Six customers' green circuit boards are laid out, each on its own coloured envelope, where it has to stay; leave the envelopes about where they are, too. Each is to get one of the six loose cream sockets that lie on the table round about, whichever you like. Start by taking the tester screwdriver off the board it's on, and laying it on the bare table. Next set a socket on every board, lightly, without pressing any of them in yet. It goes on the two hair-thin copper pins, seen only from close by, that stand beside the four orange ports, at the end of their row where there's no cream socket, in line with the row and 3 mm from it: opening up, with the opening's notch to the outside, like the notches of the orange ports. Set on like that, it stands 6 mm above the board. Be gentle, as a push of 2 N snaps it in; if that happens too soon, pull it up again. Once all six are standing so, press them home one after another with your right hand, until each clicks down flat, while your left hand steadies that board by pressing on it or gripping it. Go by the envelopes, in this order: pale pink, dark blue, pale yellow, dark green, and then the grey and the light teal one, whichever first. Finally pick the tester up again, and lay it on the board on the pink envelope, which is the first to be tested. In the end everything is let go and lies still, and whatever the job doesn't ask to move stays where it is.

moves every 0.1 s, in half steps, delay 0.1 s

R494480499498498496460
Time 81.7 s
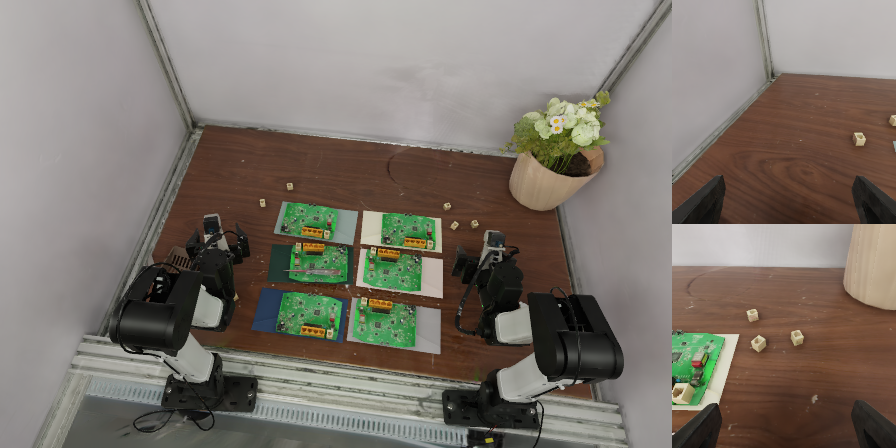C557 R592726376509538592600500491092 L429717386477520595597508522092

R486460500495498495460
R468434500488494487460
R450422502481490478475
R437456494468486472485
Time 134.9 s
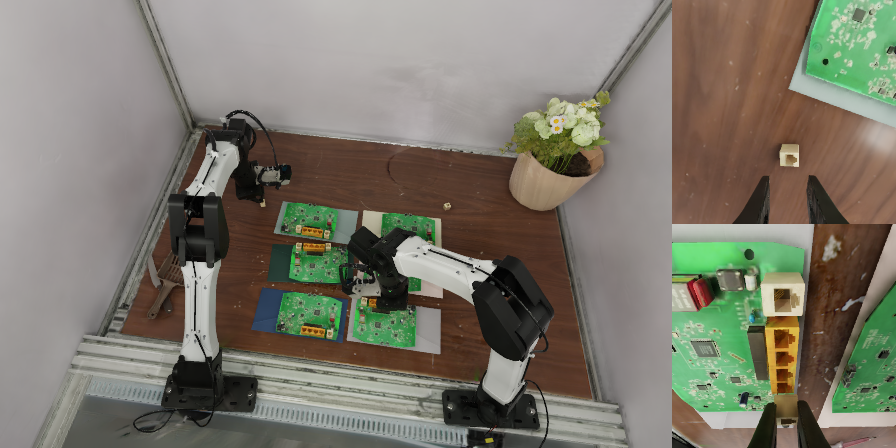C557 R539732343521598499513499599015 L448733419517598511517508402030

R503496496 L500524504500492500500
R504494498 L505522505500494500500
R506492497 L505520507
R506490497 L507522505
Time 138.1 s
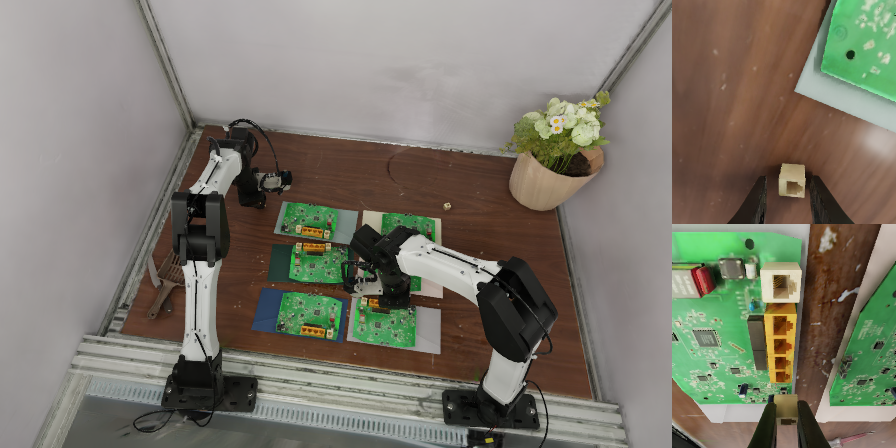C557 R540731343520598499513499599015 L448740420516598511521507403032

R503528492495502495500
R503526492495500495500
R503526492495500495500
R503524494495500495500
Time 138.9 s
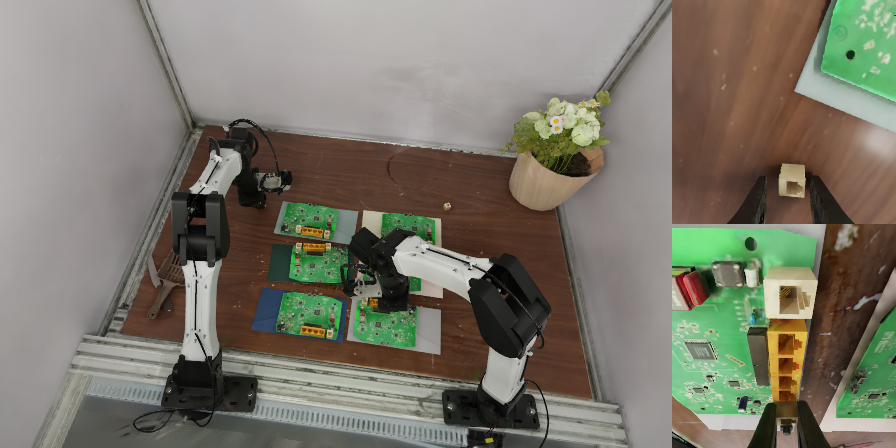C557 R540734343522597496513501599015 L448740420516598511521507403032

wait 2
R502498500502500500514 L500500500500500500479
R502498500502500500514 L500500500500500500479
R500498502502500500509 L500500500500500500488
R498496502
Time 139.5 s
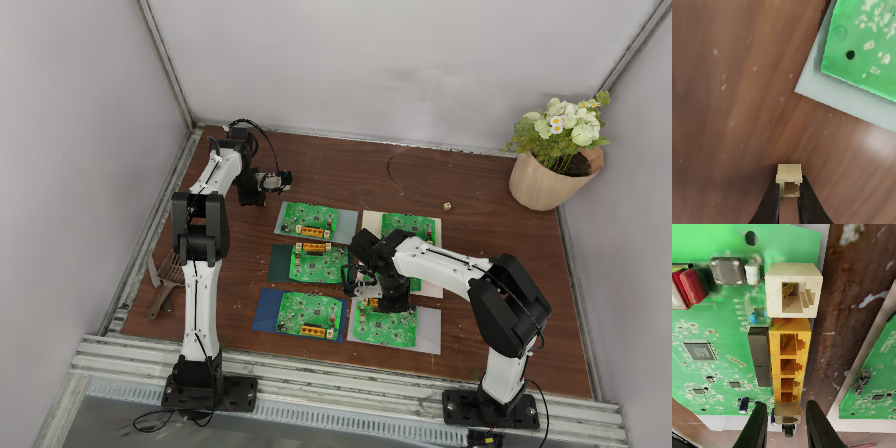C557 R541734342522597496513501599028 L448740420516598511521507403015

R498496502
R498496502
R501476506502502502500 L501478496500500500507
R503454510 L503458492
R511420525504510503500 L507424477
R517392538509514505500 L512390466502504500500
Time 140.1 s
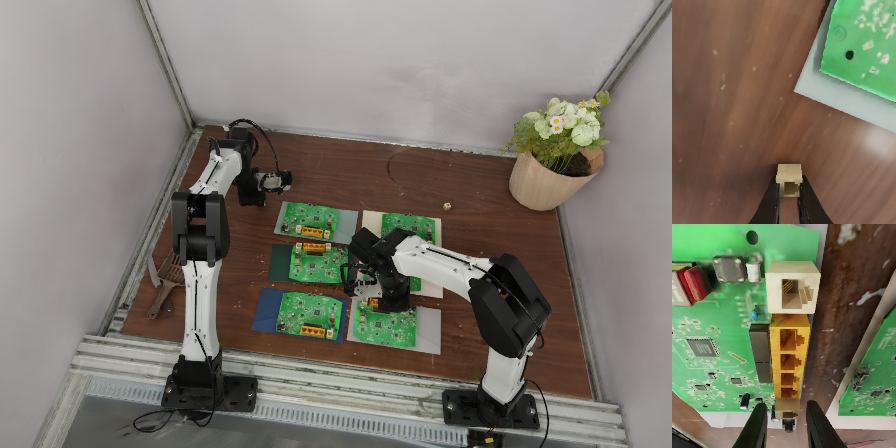C557 R540731343522597496514501599028 L448740418516598509521505402015

R535406552511522507500 L520384447504506500500
R550436558511528505500 L524388433508508499500
R555466558506530501500 L524410420506508499500
R552482560506530503500 L526440416504510500500
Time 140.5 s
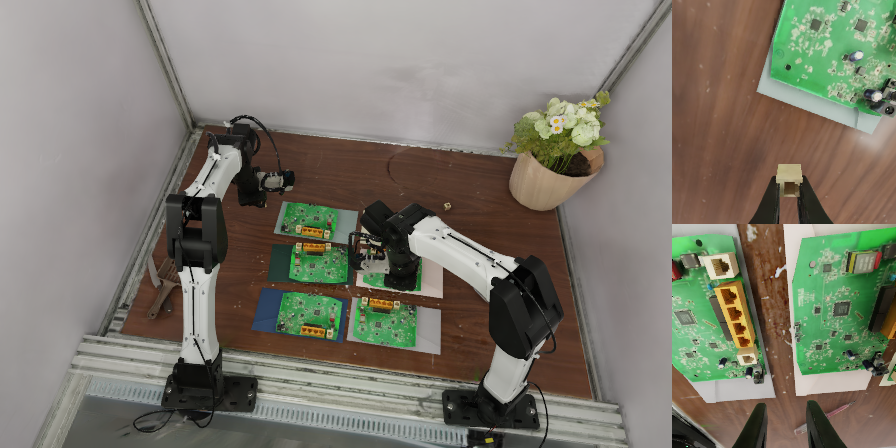C557 R545720353518598500527495596028 L452728408516599507517504402015

R543486567509530505500 L527462422504510500500
R541496572509530507500 L527470422506510499500
R538502576511532507500 L528468430510510499500
R536504580511532509500 L526462432512510499500
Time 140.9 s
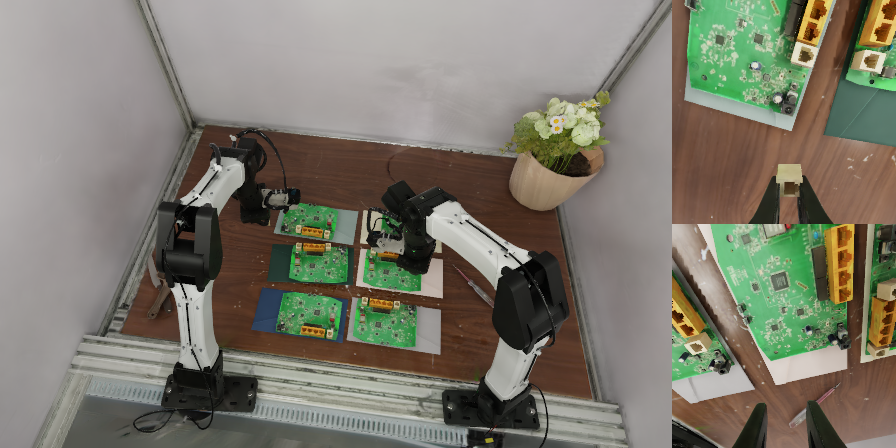C557 R552718362515599502542492590028 L456728392515599500512499401015

R534502580511532511500 L526462436512508499500
R535500584511532511500 L526466434512508499500
R535500584512532513500 L528470430510508497500
R532502583512530513500 L525472428510508497500
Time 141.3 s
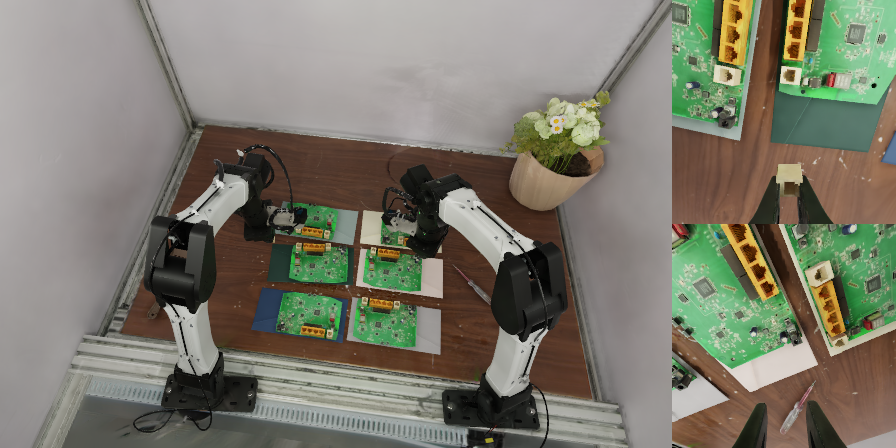C557 R559718374513599505557489581028 L461727378515599500505499400015

R532504581512530515500 L526472430508506497500
R532502581510530515500 L528472430508506497500
R532502583510532515500 L529474428508506497500
R532502583510532515500 L527478424506506497500
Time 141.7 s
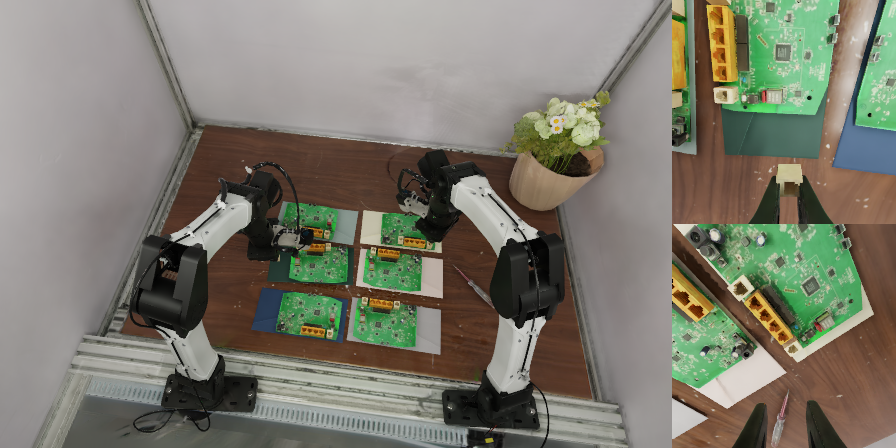C557 R565718385509599508570488570028 L465726365515599499498499400015

R534504580510532515500 L525478424506504497500
R534504578510532517500 L525480426506504497500
R536504578508532517500 L525482424506504497500
R536504578508532517500 L527482424505504495500
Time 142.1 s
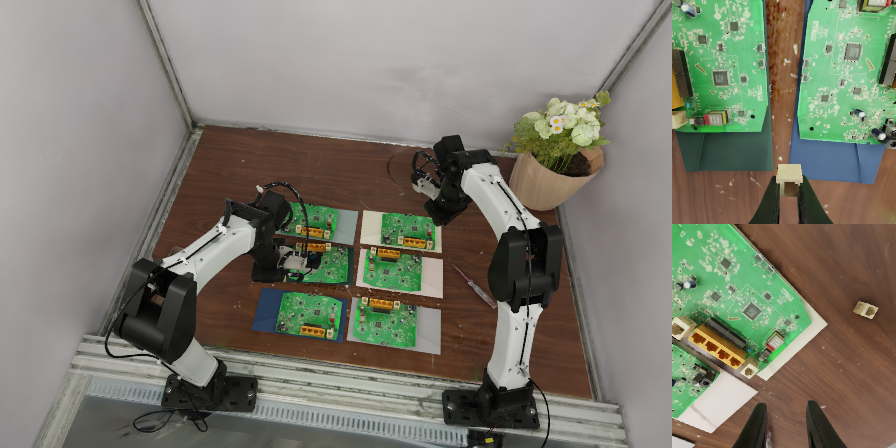C557 R571719396505599512581489557028 L470725351515599498492499400015

R536506578506532517500 L525484424503502496500
R535518572504532518500 L525492426503502496500
R534526564502530518500 L524500431503500496500
R531532555500528516500 L519506441502500498500
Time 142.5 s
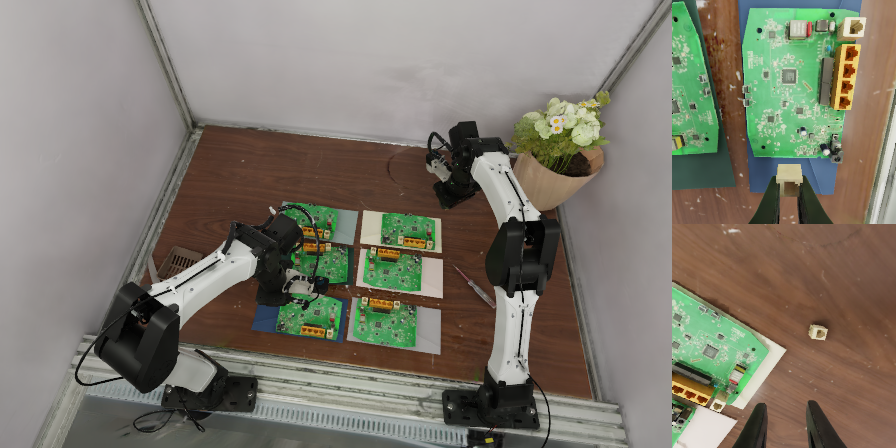C557 R577720409501599516590492543028 L474725337516599496486498401015

R524530545500522514500 L517502456
R516530534499516510500 L513506474505496495500
R511530523499512508500 L510508485505496495500
R508530517499510508500 L507510493507496495500
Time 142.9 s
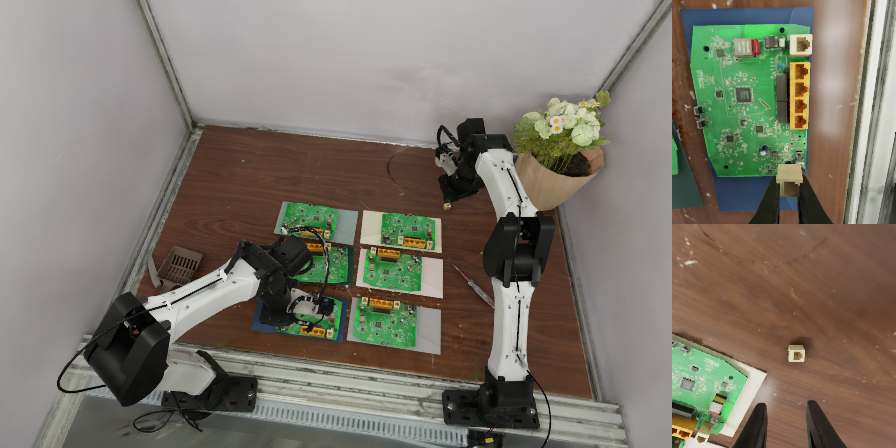C557 R580724414499599516594496534028 L476729329515599494484497401015

R508528517499508508500 L510506499507496495500
R511526521501506508500 L510504499507496493500
R511526523503506506500 L510502501507496493500
R509524523503506506500 L508502501507498493500
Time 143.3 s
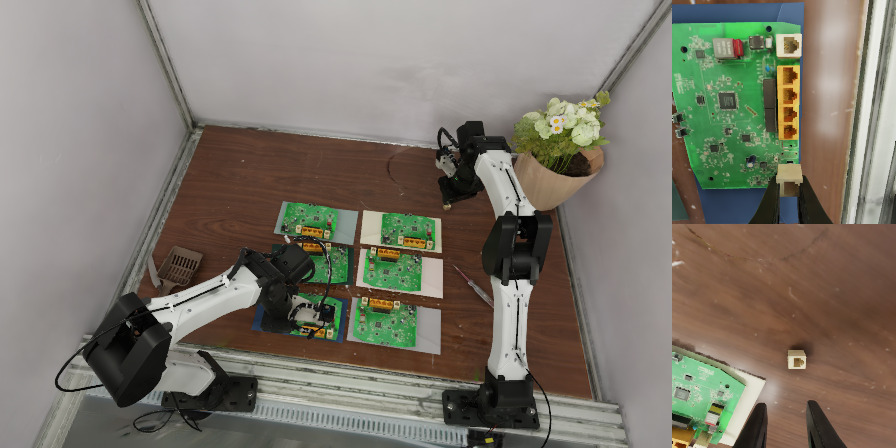C557 R581727414497599514595498532028 L476732327515599494485497401015

R509524525505506505500 L510500501507498495500
R507520523505504505500 L508496503507498495500
R509516521505504505500 L509492505505498495500
R508512519504504503500 L505492507505496495500
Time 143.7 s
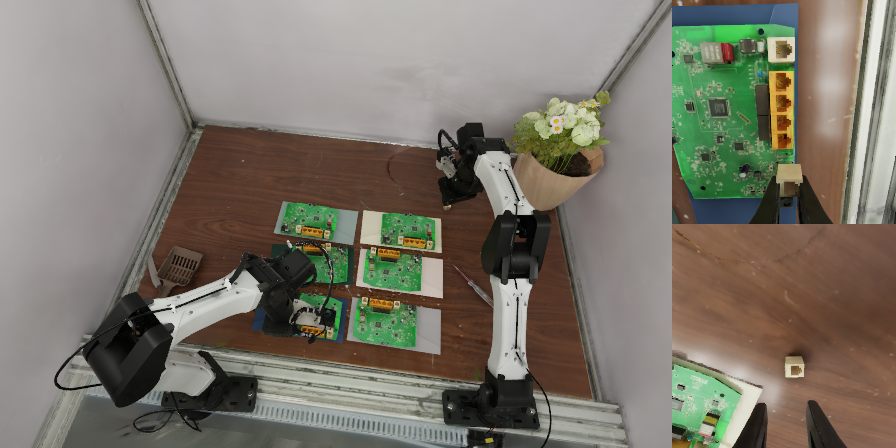C557 R581729415497599514595498531028 L477733326515599495484497401015

R506512517 L503490506505498495500
R506512515 L503490506505498495500
R506512515 L503490506505498495500
R506510513 L503490506503498496500
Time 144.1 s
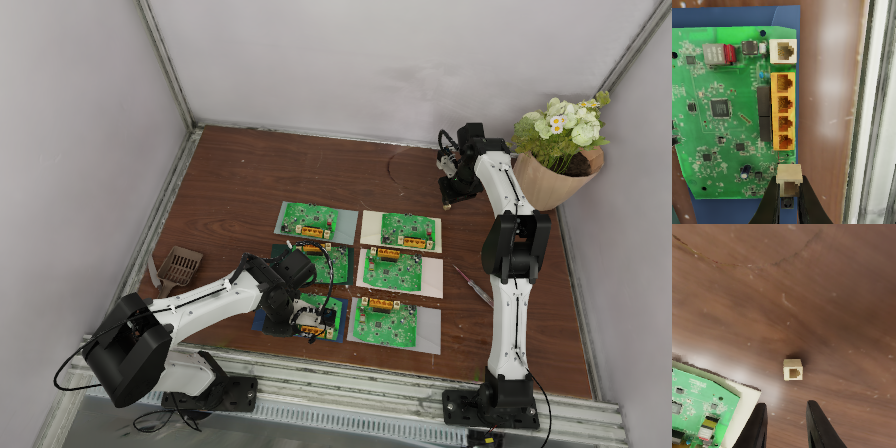C557 R581730416497599515595499530028 L477733326516599496485499401015

R505504509 L500494504
R501498508
R499494504
R496496502
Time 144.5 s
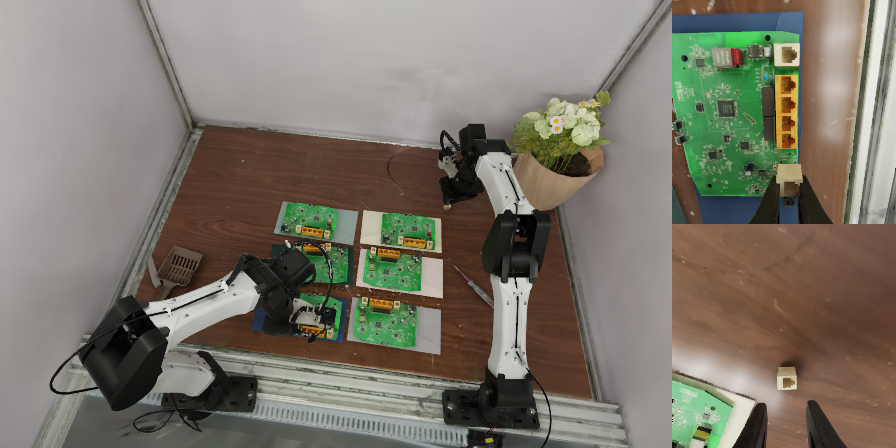C557 R582730418496599516596499529028 L477732327517598497485500401015

hold
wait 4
R500510498498496500505 L500504500
R502518500498494500505 L498508500500498500500
R500530500498494500500 L496510500
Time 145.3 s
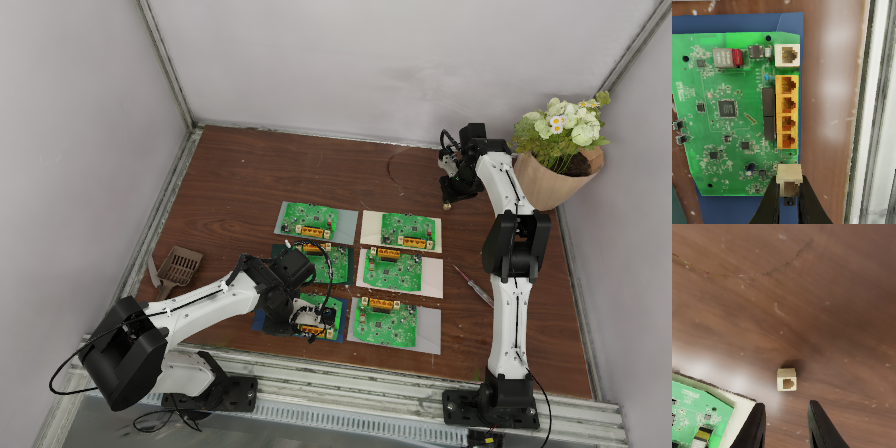C557 R582731418496599516596500529033 L477732327517598497485500401015

R500536502498492500500 L496512502
R502534500498494500500 L498508502
R502534498498494500500 L500508504
R501534496 L500508502
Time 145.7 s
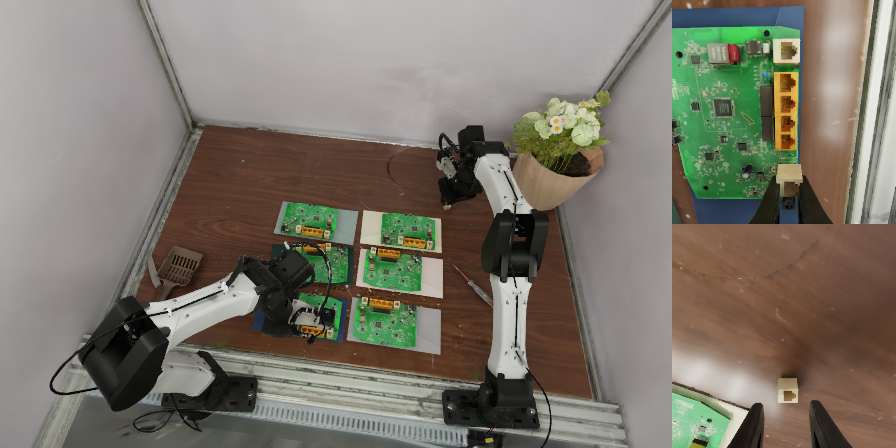C557 R582734418495599516595500530033 L477733327517598497485500401015

R504532498 L500510502
R504528498 L500510500
R504520498 L500512500
R503518496 L500514500
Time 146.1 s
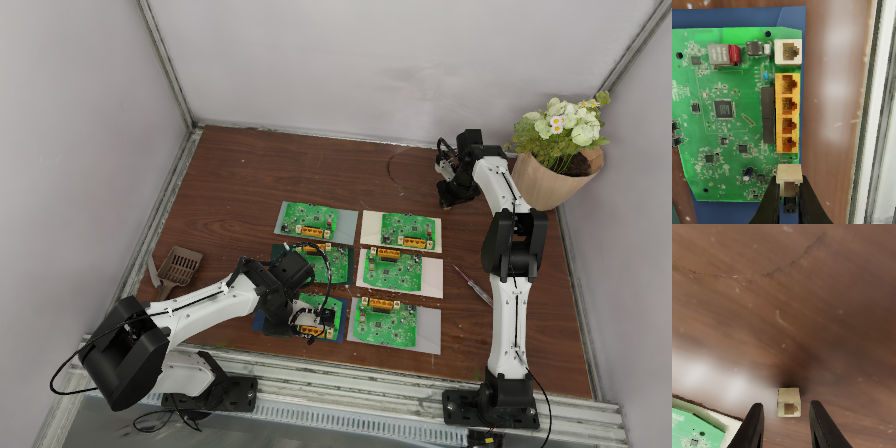C557 R582737418495599516595500530033 L477734327518598498485501401015

R503512496 L502518500
R503512496 L502518500
R503512494 L502516500
R503512494 L502514500
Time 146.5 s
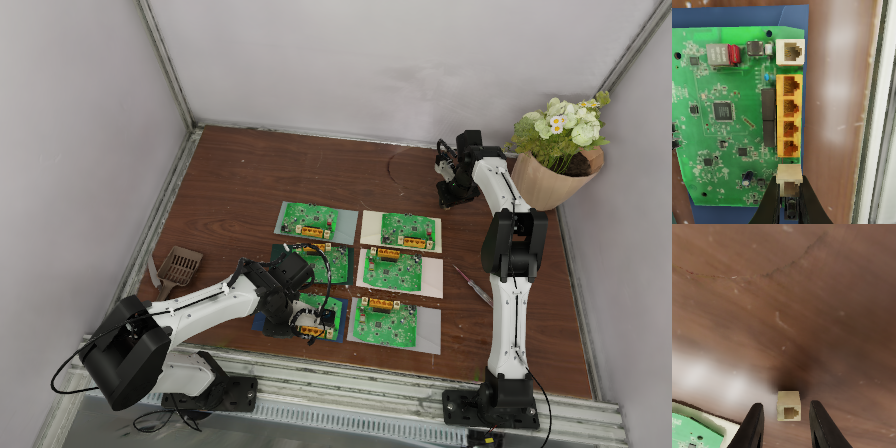C557 R582737419495598517595500531033 L478735327518598498486501401015

R503512494 L500510498
R503508496 L500510498
R504504498 L498510496
L498510496
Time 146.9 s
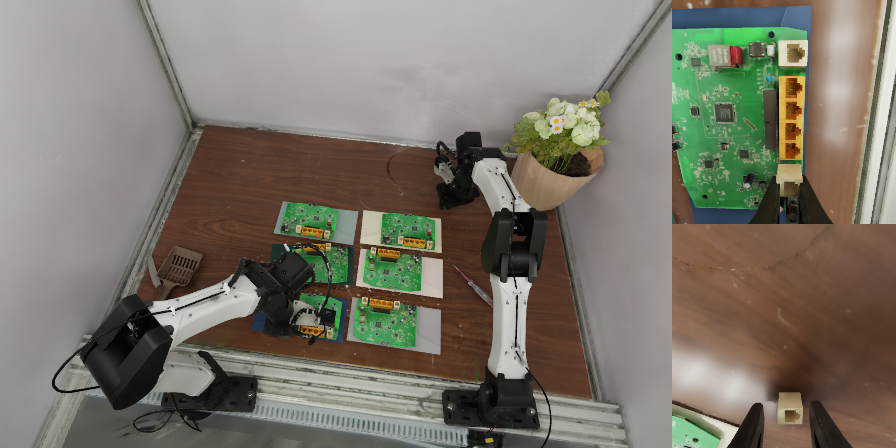C557 R582738418495599516595500532033 L478736327519598499486501401015

L498508498
L500506498
L498504498
hold
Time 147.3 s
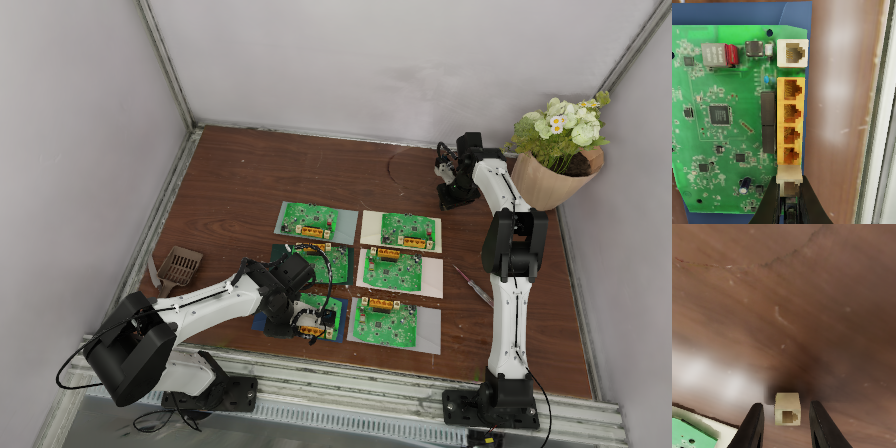C557 R582738418495599516595500532033 L478737327518598498486500401015

hold
hold
R500498500500500500479 L500500500500498500514
R500498500500500500479 L500500500500500500514
R500498500500500500488 L500500500500500500509
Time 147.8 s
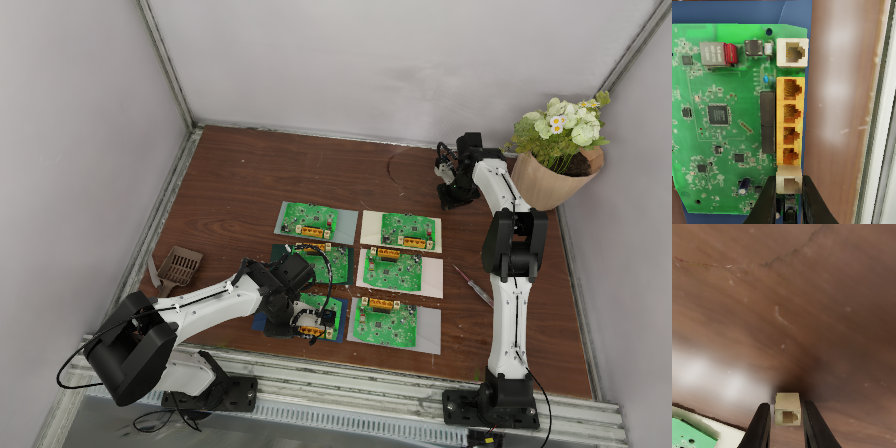C557 R582739418495599515595500532019 L478737327518598497486500401023

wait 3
R498476498502498500507 L500488502
R496454497504498500500 L500476502
R491426491506492499500 L500462504502500500500
R484398486510488499500 L505448507
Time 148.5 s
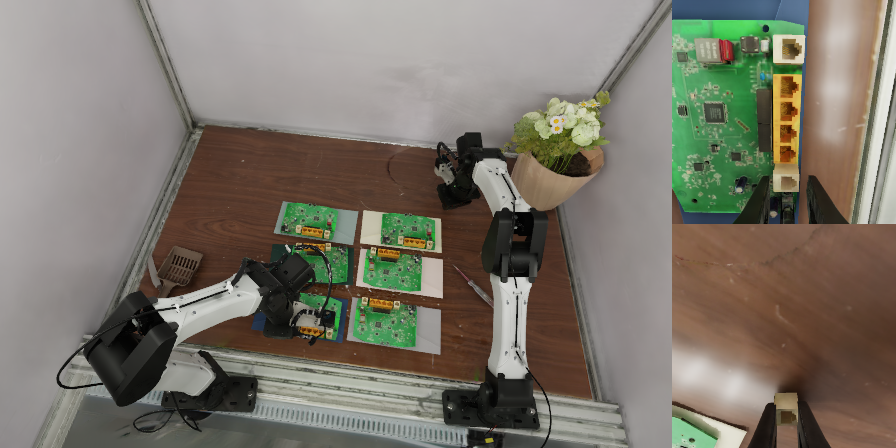C557 R582738417495599515595500532015 L477736327517599496486499401028

R482380488514486498500 L507444509506500497500
R467380474514474498500 L508436519512502497500
R453394459512460499500 L508432529516504498500
R436426439506450497500 L514440547522506497500
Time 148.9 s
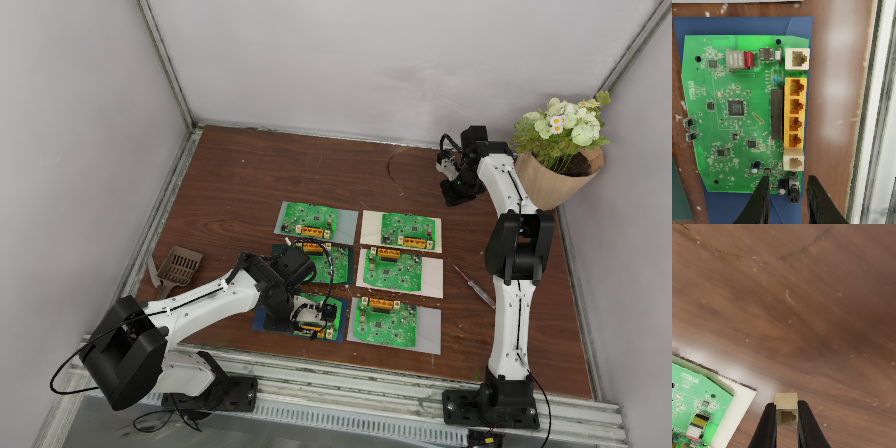C557 R582729414494599516592499539015 L478730329517598499486501401028

R427454430500444498500 L517454560528508497500
R427470430500442498500 L518472566532510496500
R432472436502442498500 L521482574536512496500
R436466437504442500500 L526484583538512495500
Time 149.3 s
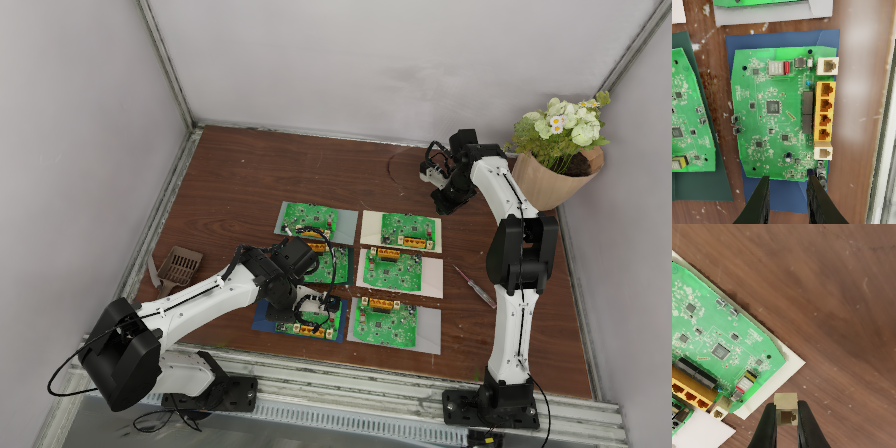C557 R571726402492599509577501564015 L480725336518598511482514403028

R435460444508442501500 L529484589540512495500
R433458444510442503500 L531482591542510495500
R432462442509442505500 L534480593543510493500
R432464442509442505500 L533478589541510493500
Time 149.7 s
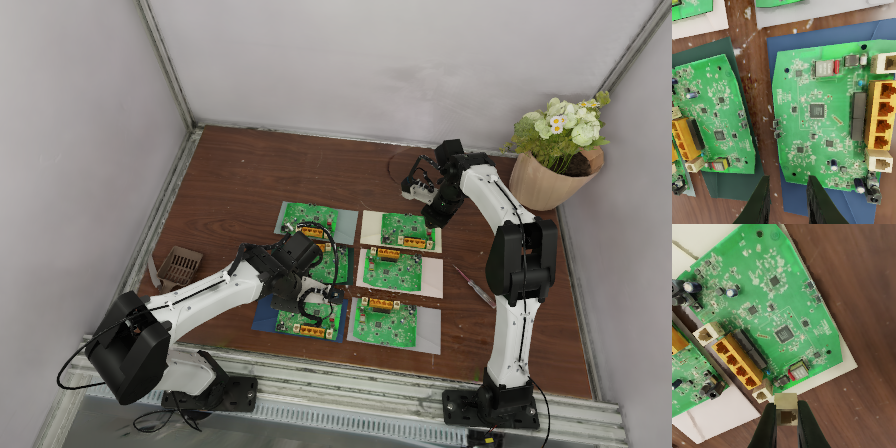C557 R564725393490599505560502580015 L483726345519595523478527406028

R434468442507442505500 L531480585540508495500
R438478441507444507500 L522484562530506496500
R443482447507450507500 L515484542520504496500
R452486456507458507500 L510484529514502496500
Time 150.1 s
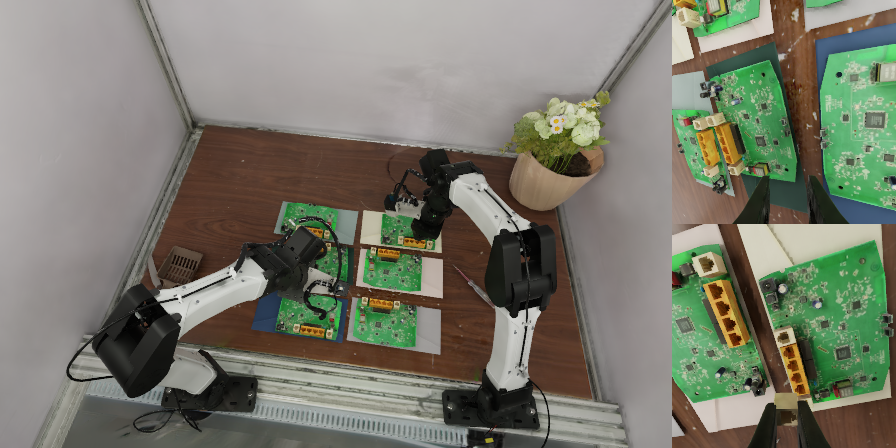C557 R554725383487599500533504594015 L486725354522591536475541412028

R462492470509468507500 L507488521510502497500
R472496483509478507500 L504490518508500497500
R478498489509484505500 L504490516506500497500
R481494494509488505500 L503492512
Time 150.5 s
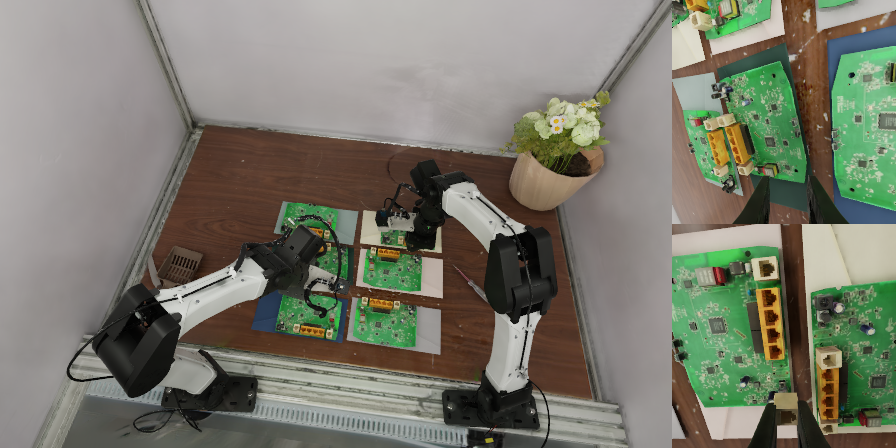C557 R551729379485599498521505598015 L487724356523590538475543413028

R481492494509488505500 L503494508
R481490492509490505500 L505494505
R481490492507490505500 L503494506
R481490490507490505500 L502496504
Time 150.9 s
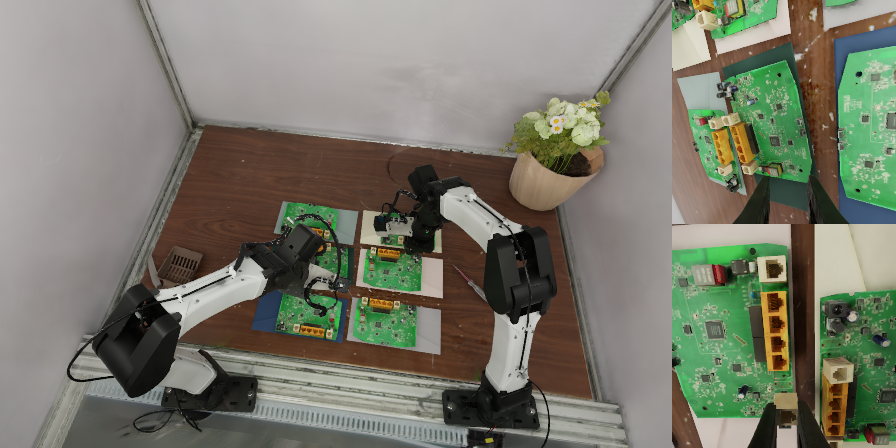C557 R550731378485599499518504598015 L487724357523589539475544414028

R481486494507492505500 L502494504
R483482494507494505500 L504494501
R485478496507496505500 L502496502
R487476496507496505500
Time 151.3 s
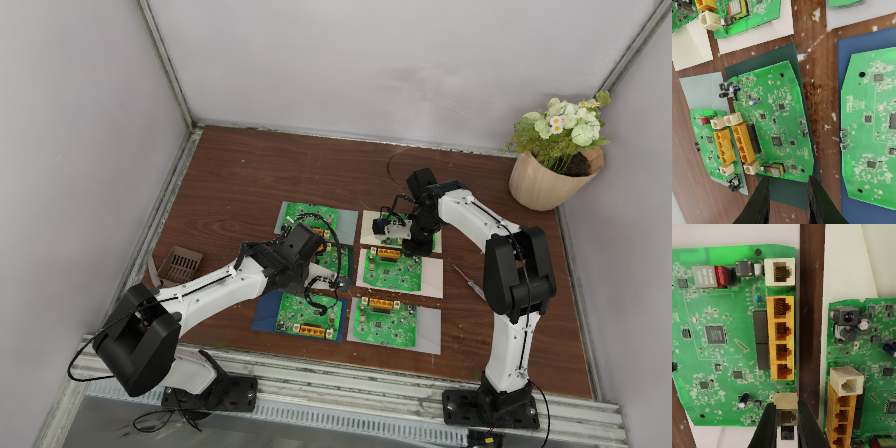C557 R549733378485599499516503599015 L487723357523589539475544414028

R487476494504496503500
R487476494504496503500
R489478495504496503500
R494484497
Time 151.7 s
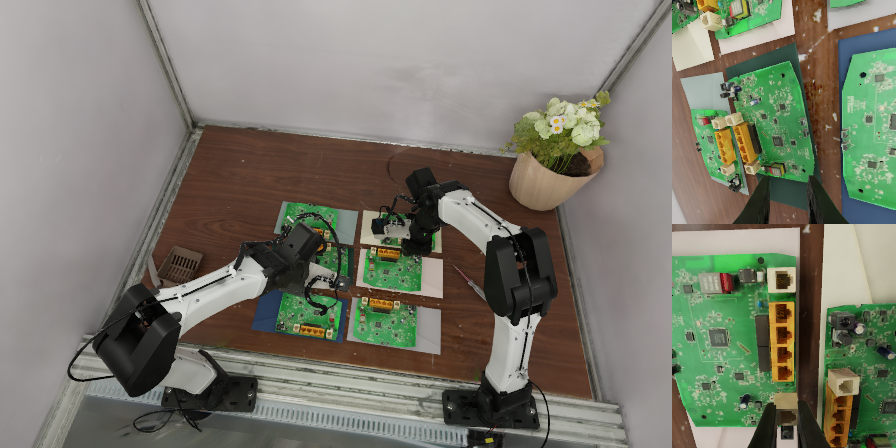C557 R548731378483599501515501599015 L487723357523589539475544414028

R498492496
R501502496
R501506496
R502504498
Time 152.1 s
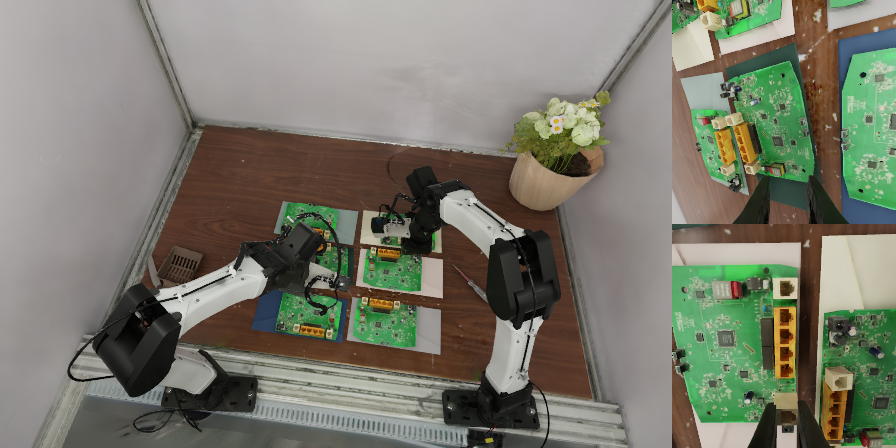C557 R548730378482598502514501599015 L487723357523589539475544414028

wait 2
R502506500
R502510500
R502514500
R502516502
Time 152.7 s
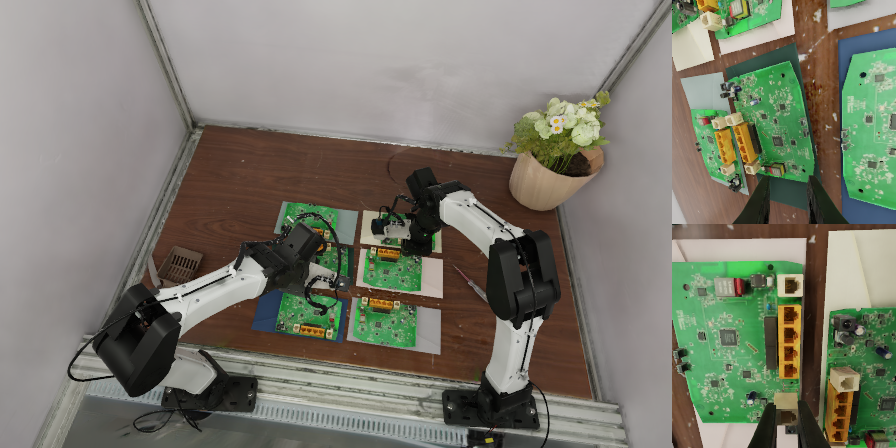C557 R548731377483598501514502599015 L487723357523589539475544414028

R499516506
R499518506
R497518508
R497522506
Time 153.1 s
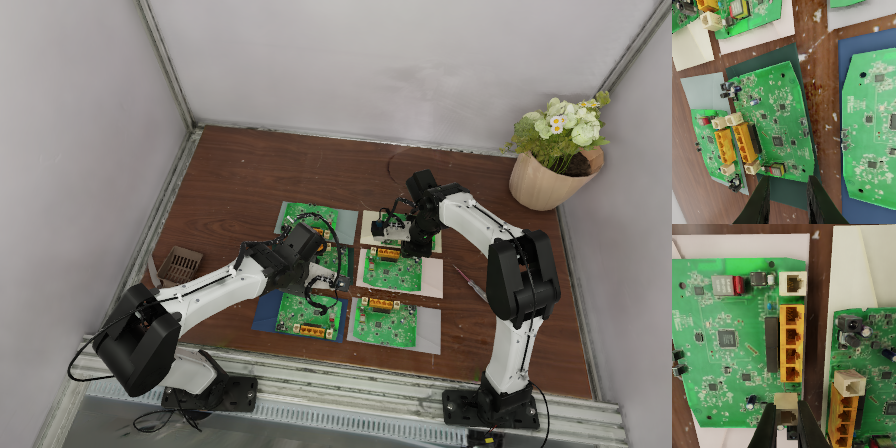C557 R548732377482598501514501599015 L487723357523589539475544414028

R497518506
R499518504
R498516502
R498516502
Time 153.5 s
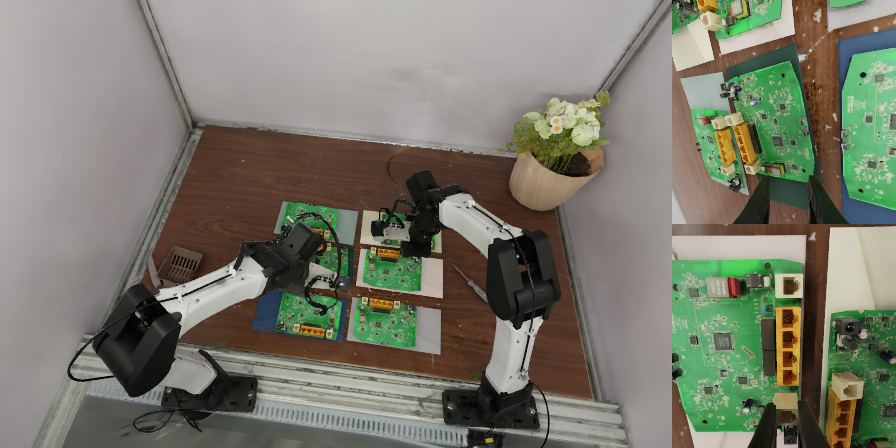C557 R548732377482598502514500599015 L487723357523589539475544414028

R500516500
R500516500
R500516500
R500514500
R500512500
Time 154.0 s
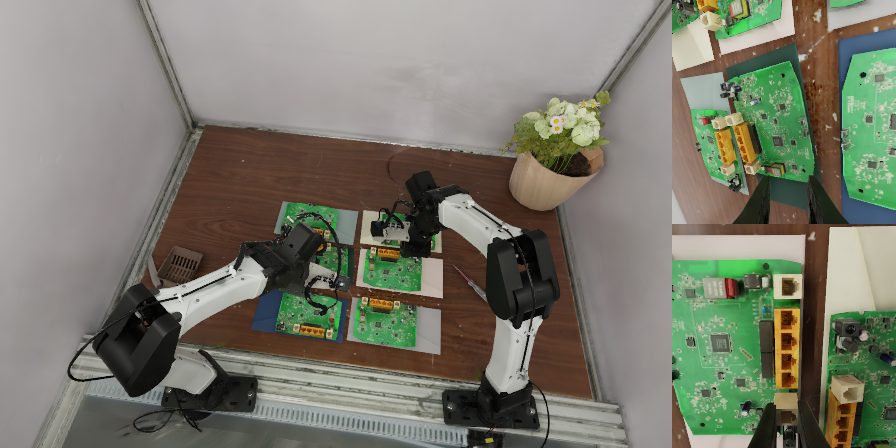C557 R548733377482598502514500599015 L487723357523589539475544414028

R500504500
hold
hold
hold
R500500498498498500514 L522500501500500500478
